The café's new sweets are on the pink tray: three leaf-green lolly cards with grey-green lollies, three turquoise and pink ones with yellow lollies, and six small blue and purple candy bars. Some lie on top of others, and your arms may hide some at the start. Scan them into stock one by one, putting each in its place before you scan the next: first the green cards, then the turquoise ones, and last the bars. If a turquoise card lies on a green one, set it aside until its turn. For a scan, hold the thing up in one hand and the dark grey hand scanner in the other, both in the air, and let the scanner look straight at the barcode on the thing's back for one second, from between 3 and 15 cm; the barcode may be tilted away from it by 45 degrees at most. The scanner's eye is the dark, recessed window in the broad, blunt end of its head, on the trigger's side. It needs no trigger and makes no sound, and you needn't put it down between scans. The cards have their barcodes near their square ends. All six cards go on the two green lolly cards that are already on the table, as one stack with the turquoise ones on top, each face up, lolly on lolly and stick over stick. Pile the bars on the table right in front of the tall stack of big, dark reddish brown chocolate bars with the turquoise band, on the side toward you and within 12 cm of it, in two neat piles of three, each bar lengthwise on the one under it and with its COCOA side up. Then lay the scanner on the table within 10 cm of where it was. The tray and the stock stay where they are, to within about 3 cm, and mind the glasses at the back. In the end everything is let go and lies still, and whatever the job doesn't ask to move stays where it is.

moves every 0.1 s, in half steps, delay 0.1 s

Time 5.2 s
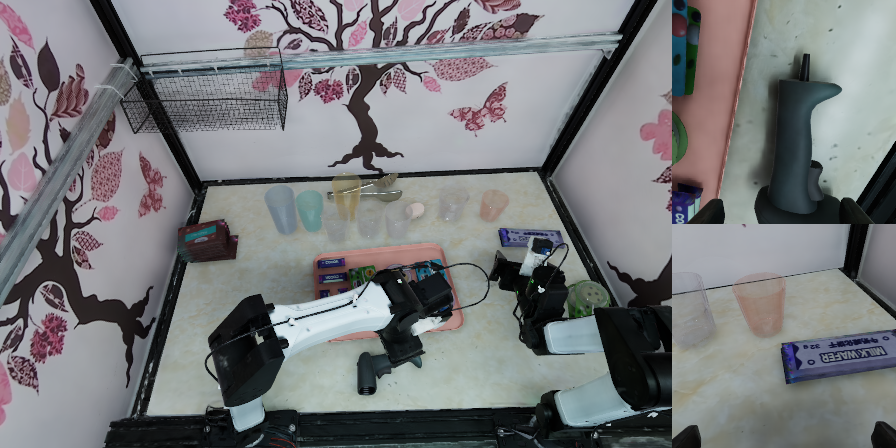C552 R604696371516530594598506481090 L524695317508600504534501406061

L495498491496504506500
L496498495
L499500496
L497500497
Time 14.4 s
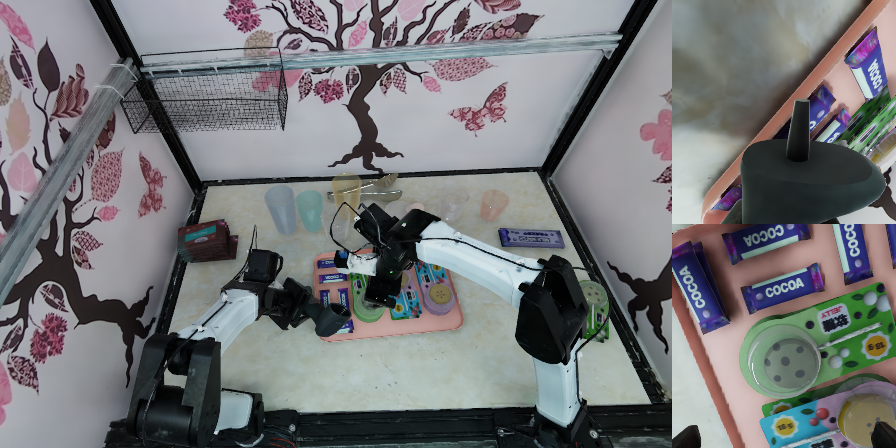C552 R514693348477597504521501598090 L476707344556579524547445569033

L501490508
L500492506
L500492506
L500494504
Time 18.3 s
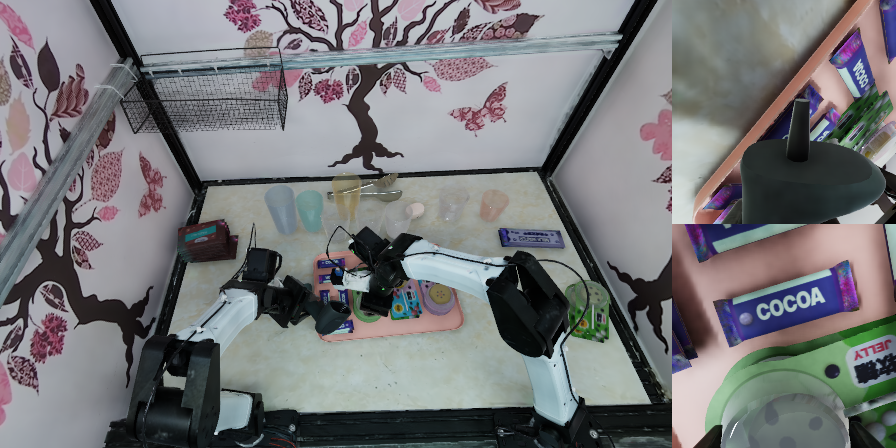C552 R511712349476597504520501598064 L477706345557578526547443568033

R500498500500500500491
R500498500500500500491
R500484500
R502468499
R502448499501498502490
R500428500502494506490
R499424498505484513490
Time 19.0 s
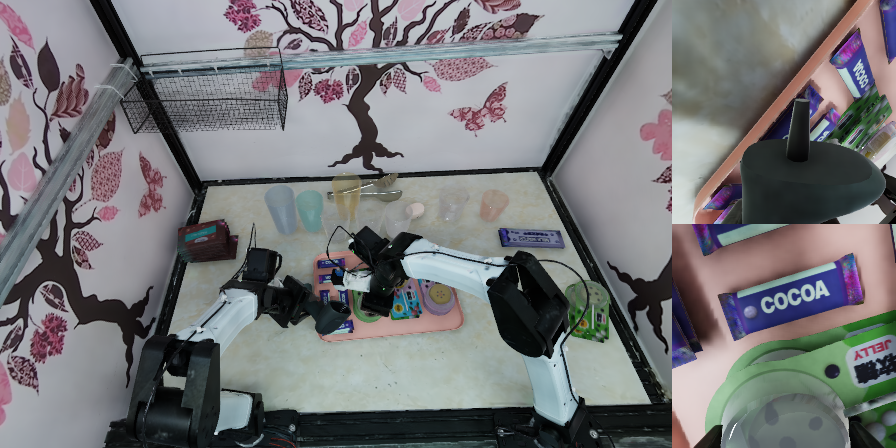C552 R512710348477597502520503598064 L477706345557578526547443568033

R503424492506474521490
R505432485506464528490
R511444483508460531490
R508456486509456535490
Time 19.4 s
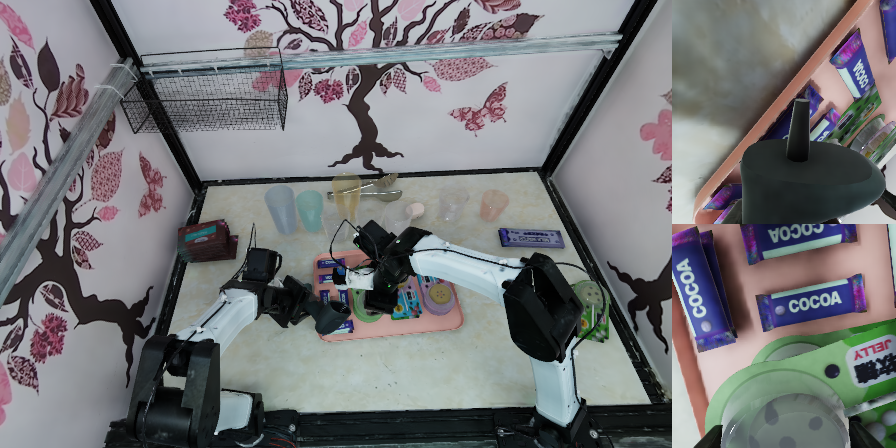C552 R513704345469595498507504600064 L477706345557578526547443568033

R502458489513454538490
R496454491517452543490
R495450491520452546490
R492448490521454548490
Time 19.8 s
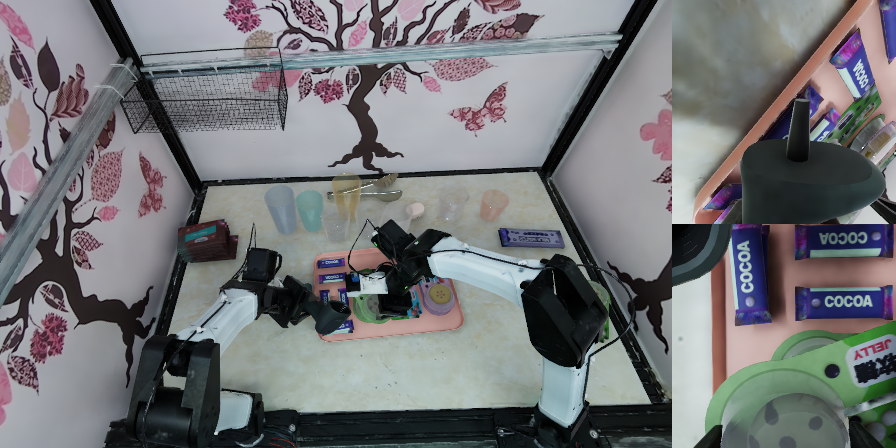C552 R515703342456590491486503599064 L477706345557578526547443568033

R492448490523454549490
R492448490523456549490
R494448490526456550490
R493448488528458549490
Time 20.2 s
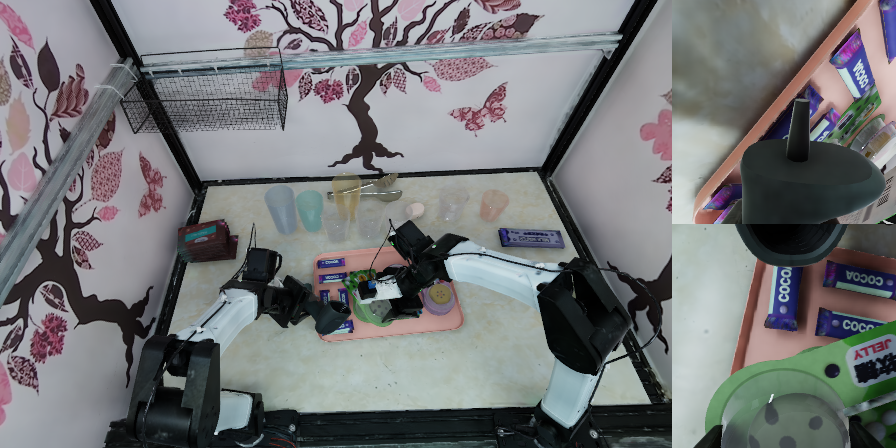C552 R517701339442581487468493595064 L477706345557578526547443568033

R495448487529458551490
R495446487531460552490
R495446487531462552490
R497446486534464553490
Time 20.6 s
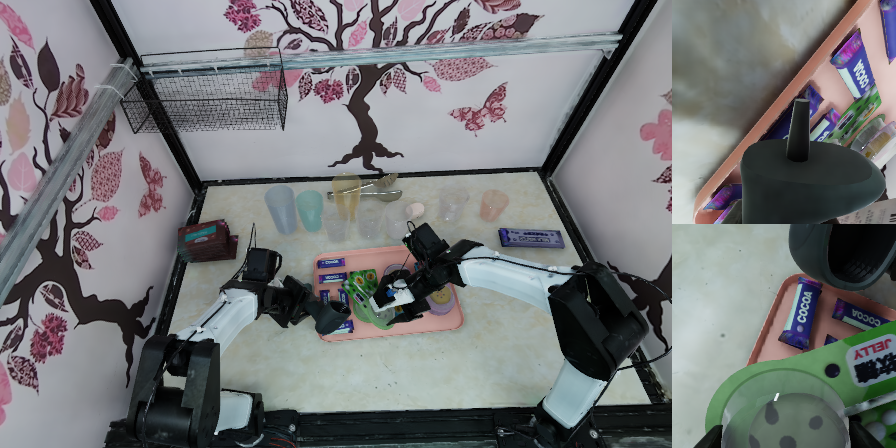C552 R518699337430569482456478587064 L477706345557578526547443568033

R497446486534464553490
R497446486534468553490
R499446487536468553490
R499448487532472548490
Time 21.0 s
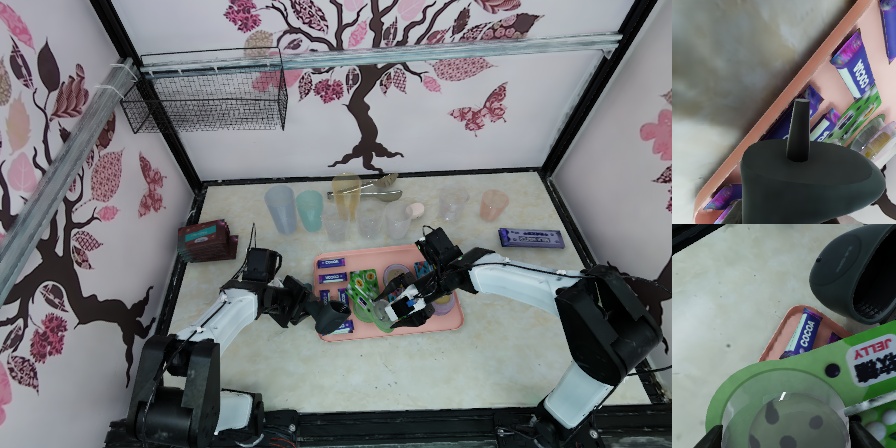C552 R519696334420556479451459576064 L477706345557578526547443568033

R498448490530476544490
R496454495524484534490
R497460497518488523490
R496464501513492516490
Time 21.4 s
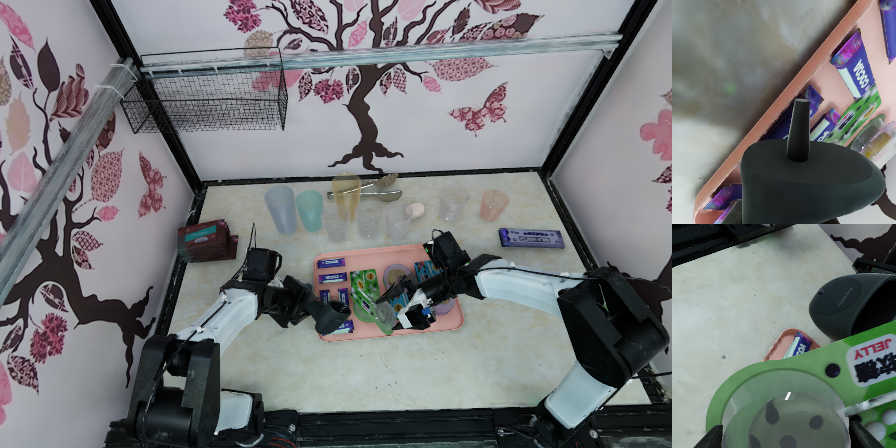C552 R519694332415547476451445568064 L477706345557578526547443568033

R498468501510496513490
R499468503507496512490
R499470503506498510490
R501476502505498509490
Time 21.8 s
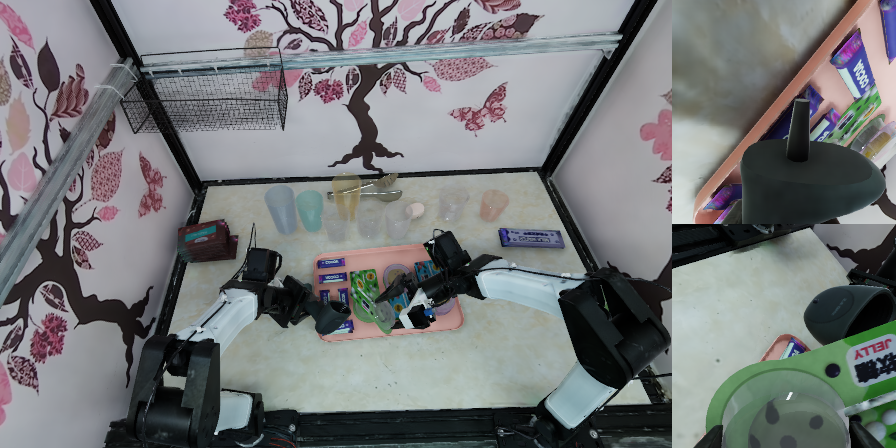C552 R519692332414545476452442566064 L477706345557578526547443568033

R500484500502498506490
R500492500
hold
hold
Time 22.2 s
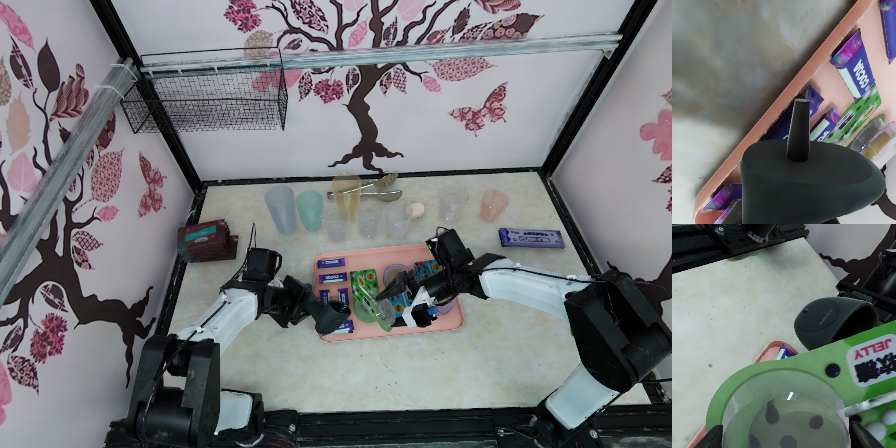C552 R519690332413542476453440565064 L477706345557578526547443568033

hold
hold
hold
hold
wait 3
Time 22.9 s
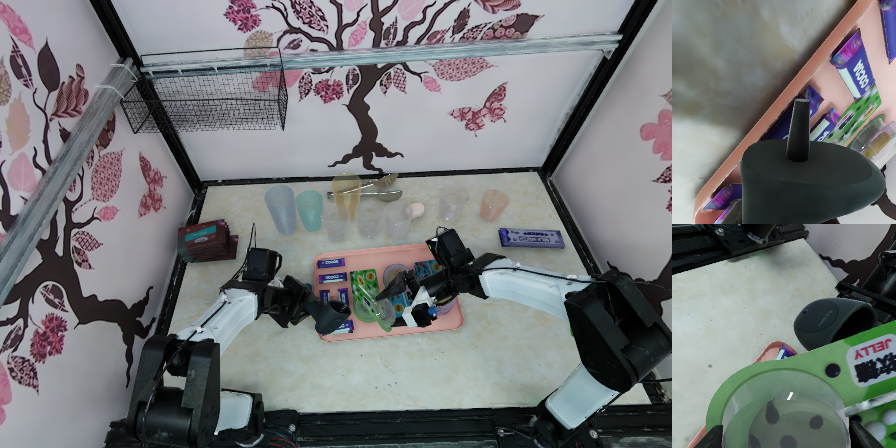C552 R519690332413542476453440565064 L477706345557578526547443568033

hold
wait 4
R508504503494506496490
R517504504486510492490
R530506505475518484490
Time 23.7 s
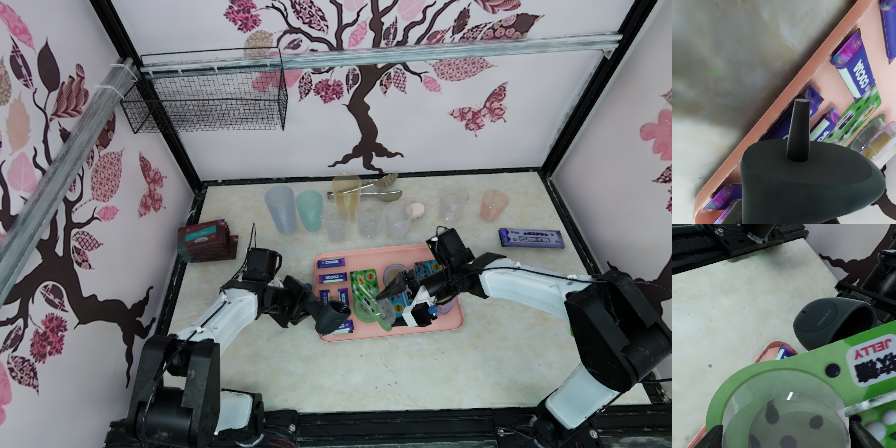C552 R519690333413543476454441566064 L477706345557578526547443568033

R538506504466524479490
R542504503462528474490
R545502504461528472490
R546504503459530471490
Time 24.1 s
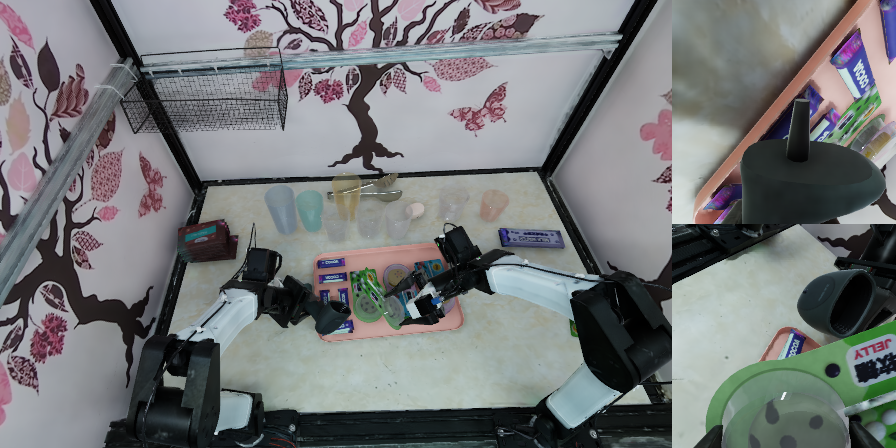C552 R525690334414546479457458580064 L477706345557578526547443568033

R550508502458530469490
R553512499455530468490
R552510497455530468490
R552510497455530468490
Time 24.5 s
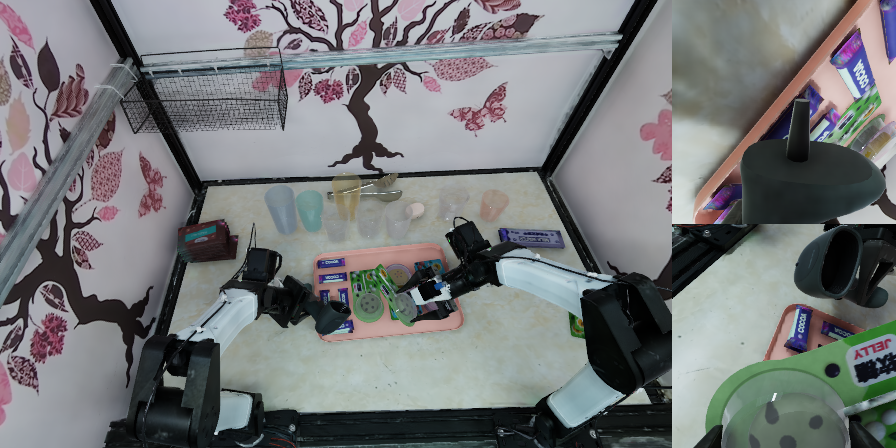C552 R532690336417552481466480592064 L477706345557578526547443568033

R552512495455530468490
R552512495455530466490
R554512494453530467490
R554514494453530467490
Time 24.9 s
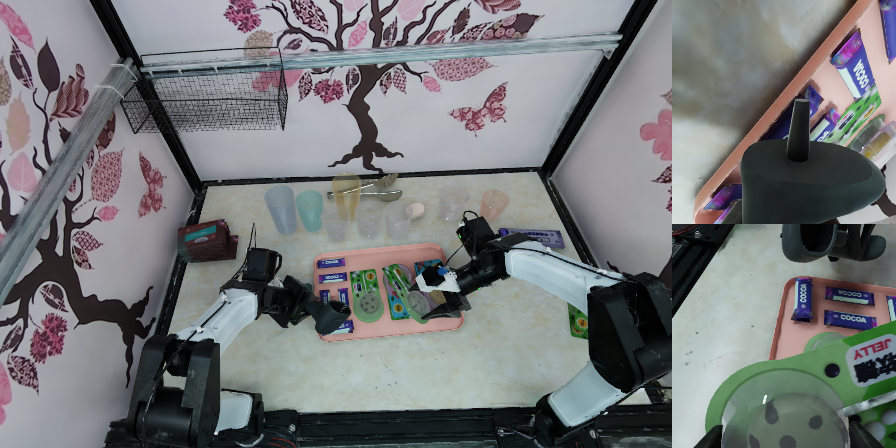C552 R539690337421558482479502598064 L477706345557578526547443568033

R555518492451528468490
R554522490448528467490
R553526488448528465490
R554524485448530467490
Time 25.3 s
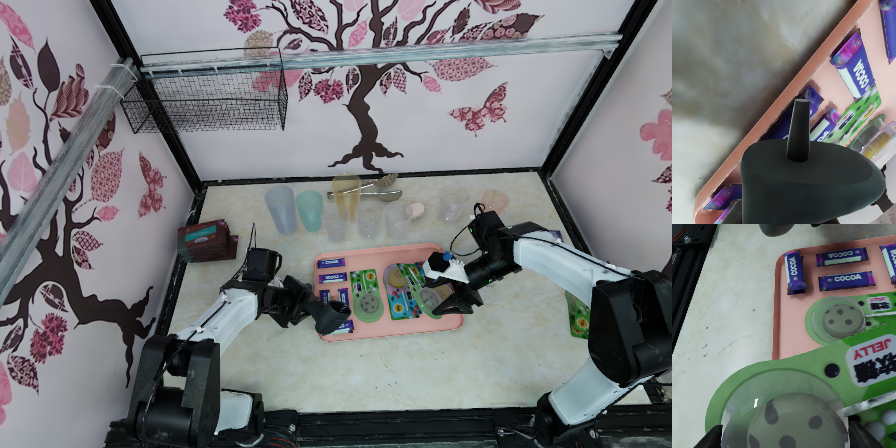C552 R546690339425564481495523597064 L477706345557578526547443568033

R554524485450532466490
R557522486453536467490
R555522487455538466490
R556522489457538467490
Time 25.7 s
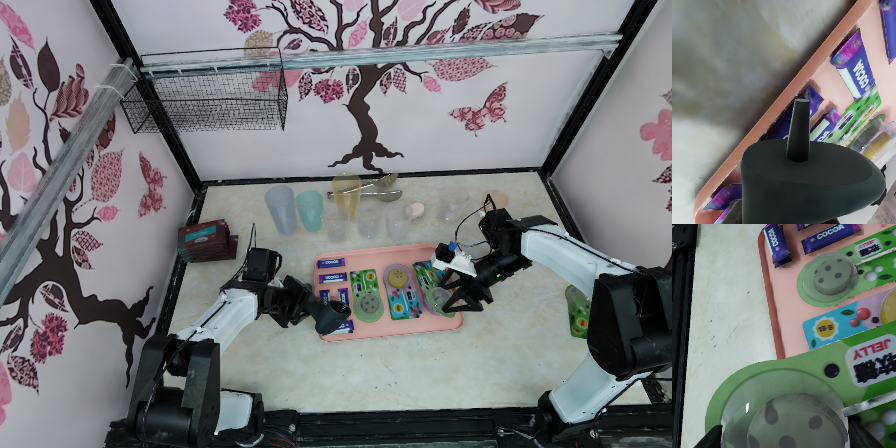C552 R553691340430568481515540590064 L477706345557578526547443568033

R554518490459538467490
R555516492462540468490
R555516492462540468490
R555514492462540468490
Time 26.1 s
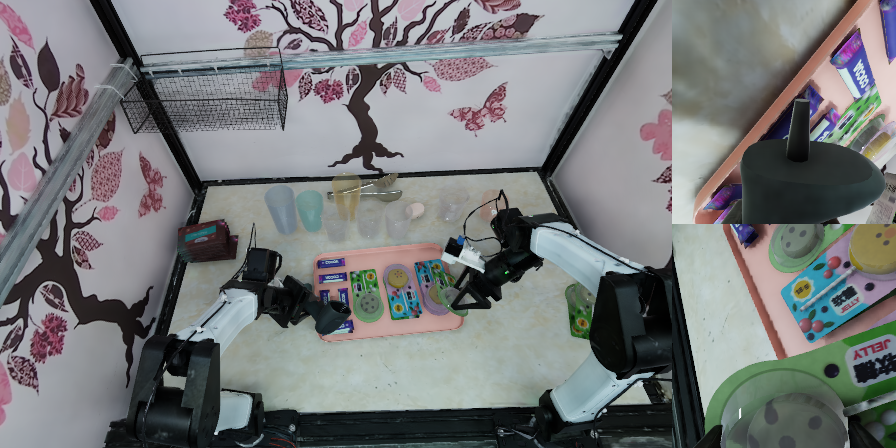C552 R560693341435574483537551577064 L477706345557578526547443568033

R555512492462540468490
R554512490462540468490
R555514487460540468490
R555516487459540467490
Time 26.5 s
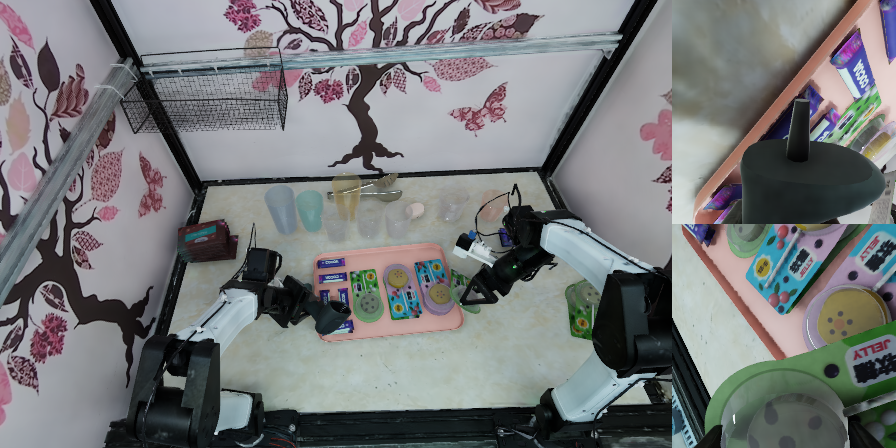C552 R568693342440579485558556559064 L477706345557578526547443568033

R556516489459540467490
R555518487457540467490
R555518487457540467490
R556518485457540467490
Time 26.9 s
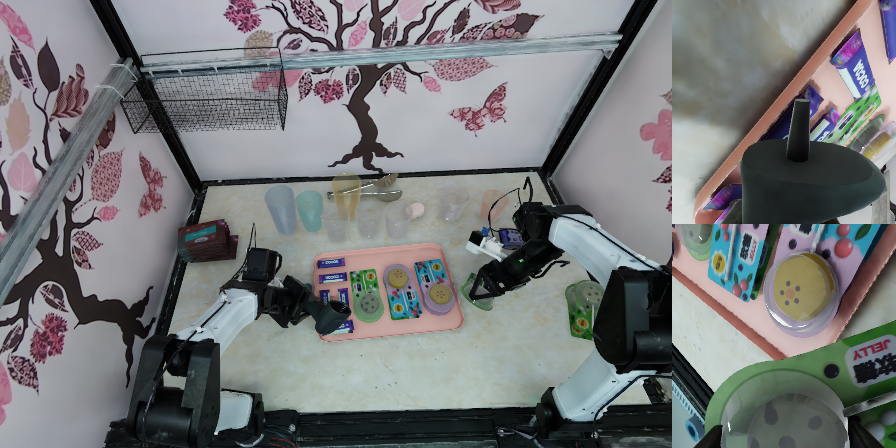C552 R575693344447583484575555537064 L477706345557578526547443568033

R556518485458540469490
R555516483460542468490
R555516483462544470490
R555514483466544468490
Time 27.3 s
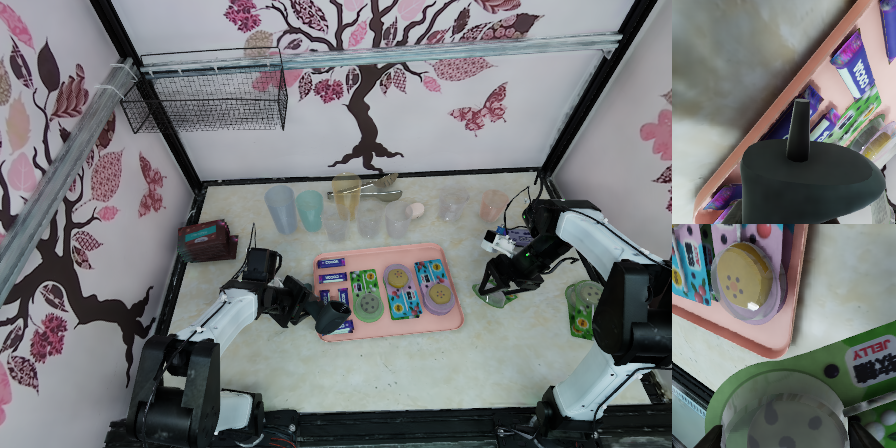C552 R582694345453586483586550511064 L477706345557578526547443568033

R556514485469546469490
R557516486471546469490
R556514489471548470490
R556514489473548470490
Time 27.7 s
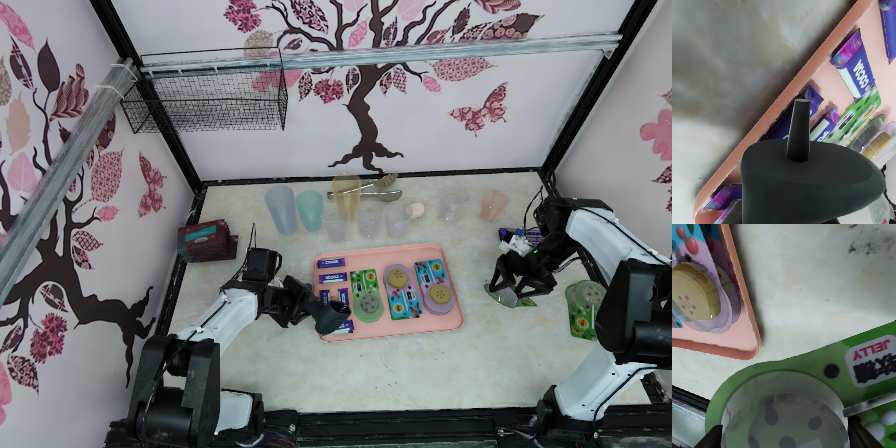C552 R589695345459590485591539485064 L477706345557578526547443568033

R557514491473548470490
R556514489473548470490
R557514491475548469490
R557514491475548469490
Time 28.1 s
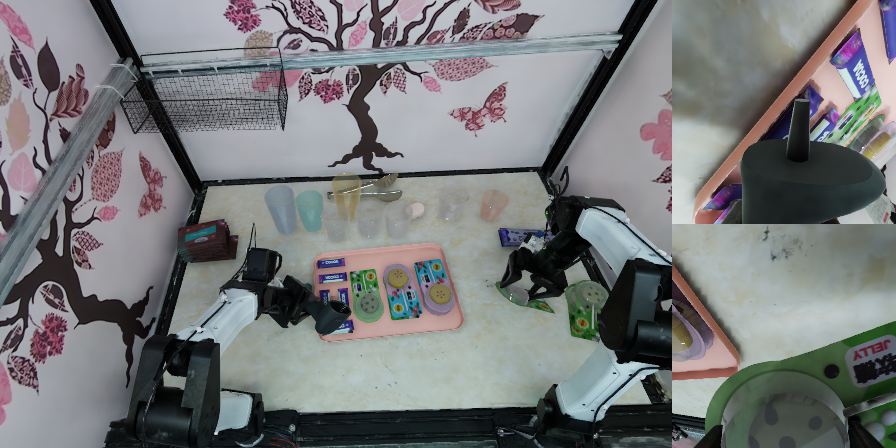C552 R596695346465593487588528461064 L477706345557578526547443568033

R557516491473548470490
R557514493475550469490
R558514490473550470490
R558514488472550468490
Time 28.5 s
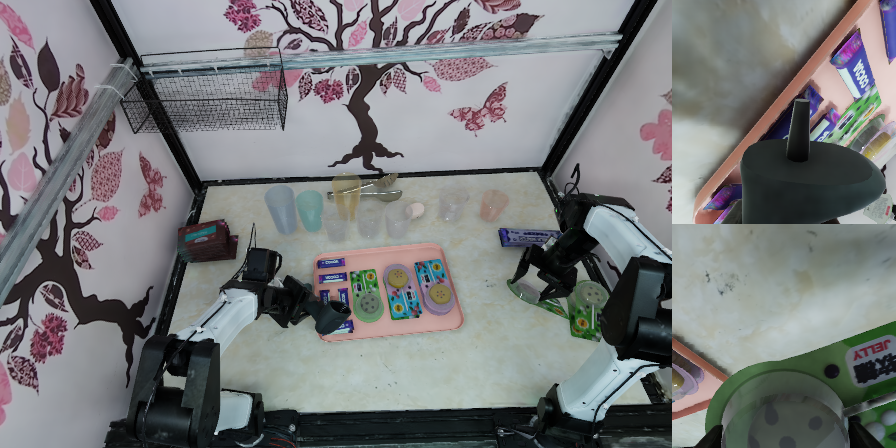C552 R604696347472595487577515438064 L477706345557578526547443568033

R558514490472548468490
R558514488473548470490
R559512486473550470490
R558512484475550469490
